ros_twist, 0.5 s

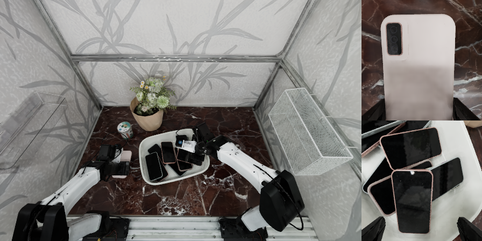R 316 -82 130, 35 36 -87, 93 -22 28, 87. L 261 290 43, 38 -2 -92, -3 -100 1, 75. Camera -60 -28 847, 62 0 -78, 0 -100 0

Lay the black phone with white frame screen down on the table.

right_twist: {linear: {x: -0.001, y: 0.000, z: -0.001}, angular: {x: 0.00, y: 0.01, z: 0.00}}
right_gripper: {position: 0.088}
left_twist: {linear: {x: 0.000, y: 0.000, z: 0.000}, angular: {x: 0.00, y: 0.00, z: 0.01}}
left_gripper: {position: 0.057}
